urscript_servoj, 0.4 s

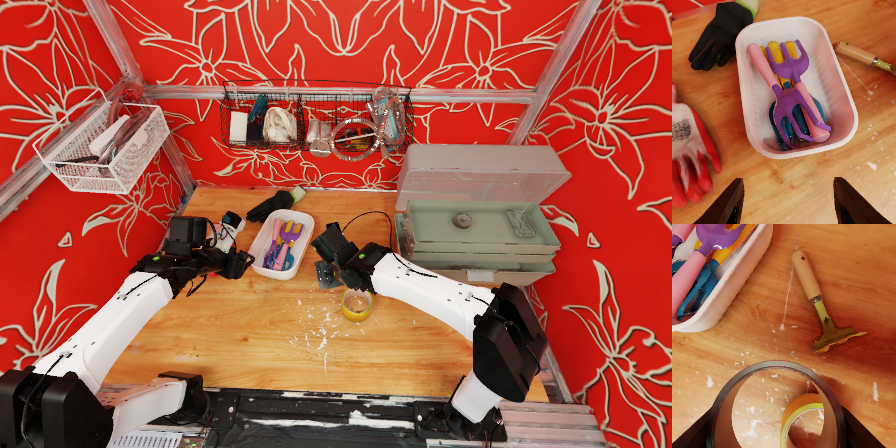R joints 50 96 75 -39 16 27, 304 -17 137, 52 19 -83, 31 -95 -2, 72. L joints -4 67 50 -30 14 14, 323 235 163, 63 -29 -72, -42 -91 1, 60. Camera -98 -34 794, 65 3 -76, 4 -100 -1
servoj([0.8723, 1.6762, 1.3043, -0.6778, 0.2846, 0.4758]) # right
rq_move(56) # right
servoj([-0.0718, 1.1697, 0.8660, -0.5287, 0.2441, 0.2501]) # left
rq_move(91) # left

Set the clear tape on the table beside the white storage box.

servoj([1.0080, 1.8523, 1.3171, -0.5691, 0.3939, 0.6316]) # right
rq_move(84) # right
